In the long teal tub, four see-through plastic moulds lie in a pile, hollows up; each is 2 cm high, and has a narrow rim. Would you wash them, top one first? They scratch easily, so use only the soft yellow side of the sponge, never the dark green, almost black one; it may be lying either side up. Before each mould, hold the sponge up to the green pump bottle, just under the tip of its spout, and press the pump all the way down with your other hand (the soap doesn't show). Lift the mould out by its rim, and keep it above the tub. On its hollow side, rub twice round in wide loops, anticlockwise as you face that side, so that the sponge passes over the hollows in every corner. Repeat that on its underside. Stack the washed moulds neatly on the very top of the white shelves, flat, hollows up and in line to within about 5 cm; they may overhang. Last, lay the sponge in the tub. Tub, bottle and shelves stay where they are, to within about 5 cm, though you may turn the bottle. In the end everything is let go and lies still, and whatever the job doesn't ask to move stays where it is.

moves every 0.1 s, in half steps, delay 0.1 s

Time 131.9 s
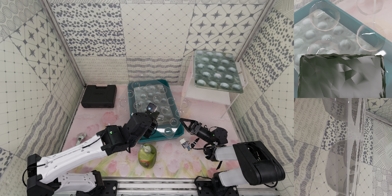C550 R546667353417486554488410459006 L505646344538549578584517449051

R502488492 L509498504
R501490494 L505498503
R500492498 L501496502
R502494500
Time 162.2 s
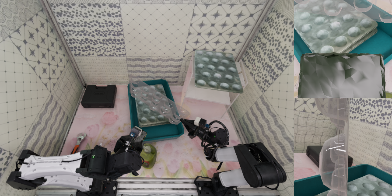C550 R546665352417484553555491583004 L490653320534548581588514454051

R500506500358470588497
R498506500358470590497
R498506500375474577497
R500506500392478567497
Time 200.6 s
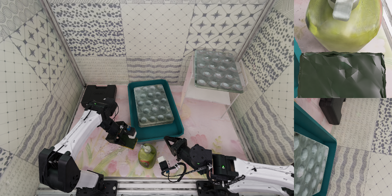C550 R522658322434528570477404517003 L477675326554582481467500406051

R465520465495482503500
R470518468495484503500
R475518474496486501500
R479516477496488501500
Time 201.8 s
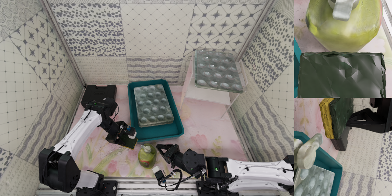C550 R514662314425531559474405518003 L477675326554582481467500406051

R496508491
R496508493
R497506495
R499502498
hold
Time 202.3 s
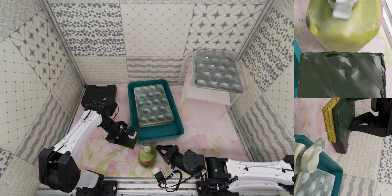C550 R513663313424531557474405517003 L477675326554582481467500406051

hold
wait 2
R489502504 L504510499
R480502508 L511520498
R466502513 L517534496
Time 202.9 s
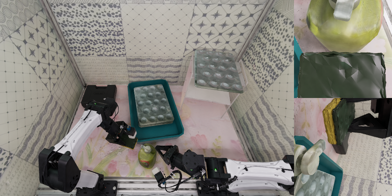C550 R512664313424532557474405518003 L477675326554582482467501406051

R459494517 L522544493
R452486520501500506500 L531538489
R451478523502502509500 L537528490
R456478520504502511500 L539514491
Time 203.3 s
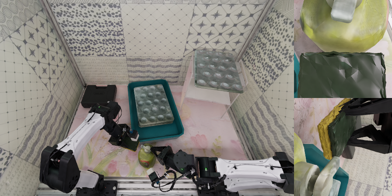C550 R507669314425536556469407519003 L480681325554582480466499406051

R460482519504502511500 L538506488
R472492516504502509500 L525502491
R482500516504502509500 L512500493
R489512514504500507500 L503500495
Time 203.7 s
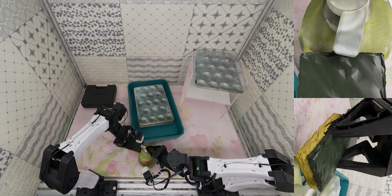C550 R501671316425534556471406519003 L485683324554582481466500406051

R493528513503500505500 L502500492
R495538511 L502500492
R496536509 L502500492
R500544508 L502500492
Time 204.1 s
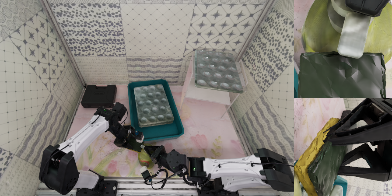C550 R500673317423529557477404518003 L485683324554582481468500405051

R504552507500500490500 L501500494
R507558506499500485500
R509562504500500484500
R509564504498500481500
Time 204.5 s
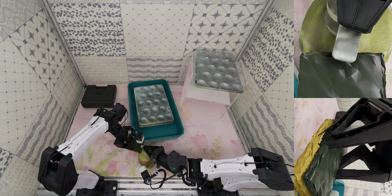C550 R498674317422524557482403517003 L486682323554582482468500405051

R509564504498500481500
R509562504499500479500
R511562505499500479500 L498500501
R514562503497500477500 L495500503
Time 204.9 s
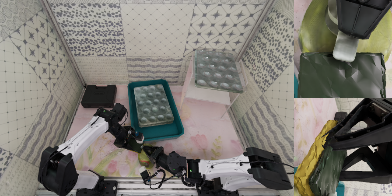C550 R498675317421523557484403516003 L485683323554582482468500405051

R514560503497500477500 L495500503
R514560503497500477500
R514560503497500477500
R514560503498500475500
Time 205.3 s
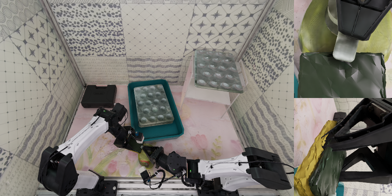C550 R498676317421522557485402516003 L485683323554582482468500405051

R514560503496500474500
R514560503496500474500
R514560503496500474500
R514560503496500474500
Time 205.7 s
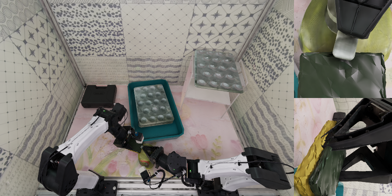C550 R498676317421521557485402516003 L485683324554582482467501406051

R514560501496500474500
R514560501496500474500
R514560503496500474500
R514560501496500474500 L498500501
R514560503496500474500 L493498503
R514546501496500474500 L490498506
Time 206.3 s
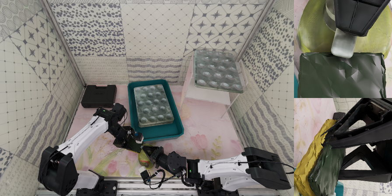C550 R498675317421521557485402516003 L485683324554582481467500405051

R514530501496500474500 L488498505
R514506503496500474500 L488496505
R514482503497500477500 L488496507
R516456500498502483500 L486494507
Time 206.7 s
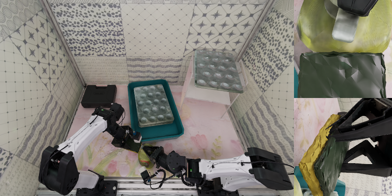C550 R498675317422525557481403517003 L482683324553582481468499405051

R519442498499502485500 L483494510
R536450504495506485500 L472486514504496499500
R550446514494510490500 L463478518506490499500
R554460541486520490500 L466462513511478498500
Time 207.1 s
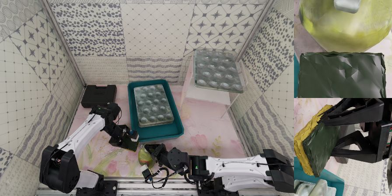C550 R501668317423531556475405518003 L478683326554582482470499405051

R554476568480530489500 L474448504515470499500
R536486558484524490500 L486454497515476499500
R530496556481524492500 L494454492512470501500
R525504561480524491500 L496458491510462500500
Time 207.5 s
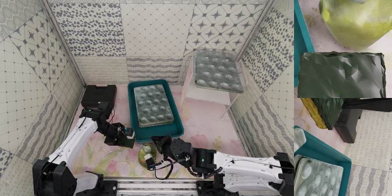C550 R508665326433538563474408528003 L475677327557582494481506402051

R525504576477528493536 L499454487511452498500
R528500581477530494536 L502452484513448497500
R525502570478526497519 L506456485512446495500
R522506563481524495500 L506458491510444492500
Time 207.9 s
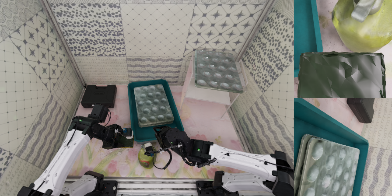C550 R512668338445549567474413542038 L474669323558581511501512401051

R521510560482522496500 L504458499511442488500
R519512560482522496500 L503456505513442487500
R516514561482524496500 L501454513514440485500
R512514560483524494500 L501450521516440483500
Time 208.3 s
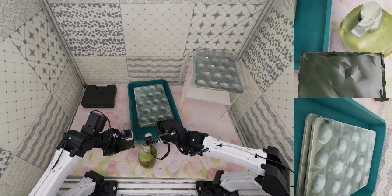C550 R516673348456559568476419554038 L476662318558577527523516404051

R508520562483526492500 L499444531519438482500
R506526563482530490500 L497440540521436480500
R504534563480532487500 L497432549524434475500
R504540561480536487500 L495420554529432472500
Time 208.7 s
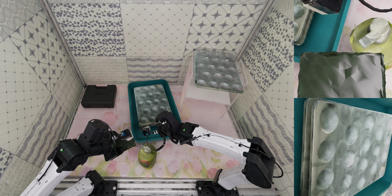C550 R516679357468568566479427565038 L476658316554573542543519412051

R508548553483536486500 L497410557531432466500
R511552548485536484500 L497404557532432462500
R512554536491530486500 L495408554532434462500
R513550530495526488500 L496412551530438462500
